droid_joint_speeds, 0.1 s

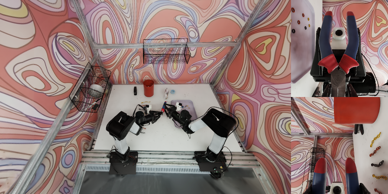R joints 41 105 29 75 0 90, 339 -13 142, 76 65 -2, -1 -2 -100, 54. L joints -30 100 20 78 38 -90, 272 23 144, 37 -93 -1, 2 -1 100, 20. Camera -154 115 880, 63 3 -78, 0 -100 -4

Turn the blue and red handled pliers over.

[0.00, 0.00, 0.00, 0.00, 0.00, 0.00, 0.53, 0.00, 0.00, 0.00, 0.00, 0.00, 0.03, 0.95]
